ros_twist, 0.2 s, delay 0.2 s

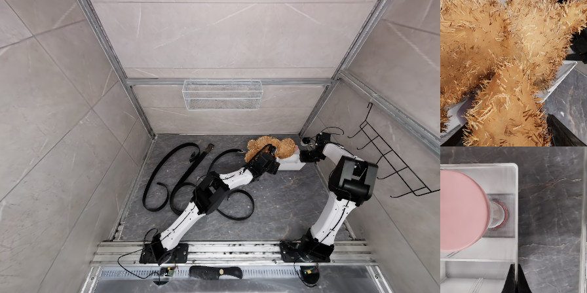R 470 -453 60, 39 3 -92, 0 -100 -3, 2. L 429 -244 95, 60 -66 -45, -66 -73 18, 74. Camera -50 66 798, 65 -1 -76, -1 -100 0

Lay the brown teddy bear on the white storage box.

right_twist: {linear: {x: -0.006, y: 0.007, z: 0.078}, angular: {x: 0.03, y: -0.02, z: 0.02}}
right_gripper: {position: 0.030}
left_twist: {linear: {x: -0.071, y: 0.078, z: 0.091}, angular: {x: 0.02, y: 0.01, z: -0.01}}
left_gripper: {position: 0.074}
